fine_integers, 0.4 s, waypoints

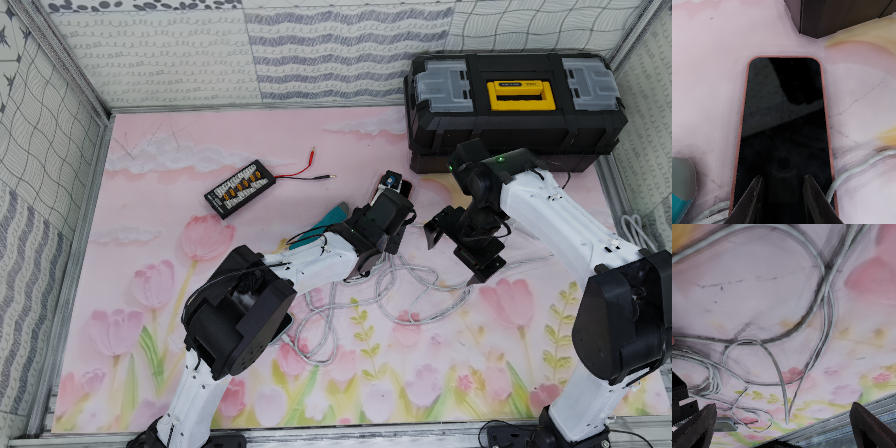R 302 -166 106, -15 19 -97, -78 -63 0, 87. L 428 -55 33, 64 -24 -73, -38 -93 -3, 27. Camera -18 42 921, 44 0 -90, -3 -100 -1
30221,-16599,10623,-27203,12935,3410,8729,42802,-5508,3265,27653,-5601,10938,2664

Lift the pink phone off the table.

30166,-16610,10593,-27235,12970,3356,8780,42716,-5514,3201,27664,-5746,10919,8550
